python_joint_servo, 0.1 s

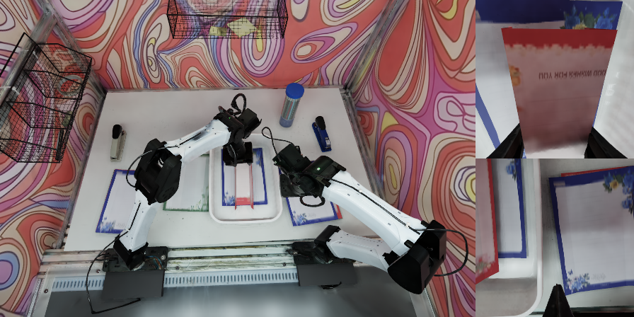R joints 39 63 52 -66 12 38, 181 -200 145, 30 -1 -95, 0 -100 1, 0. L joints -46 129 109 -62 8 -45, 313 -49 71, -1 -20 -98, -2 -98 20, 50. Camera -128 -10 900, 49 -3 -87, -3 -100 1
right.servo_j([0.682, 1.102, 0.905, -1.155, 0.203, 0.656])
right.gripper.move(0.000)
left.servo_j([-0.801, 2.255, 1.906, -1.081, 0.142, -0.779])
left.gripper.move(0.050)

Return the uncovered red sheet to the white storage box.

left.servo_j([-0.802, 2.257, 1.882, -1.073, 0.140, -0.792])
left.gripper.move(0.045)
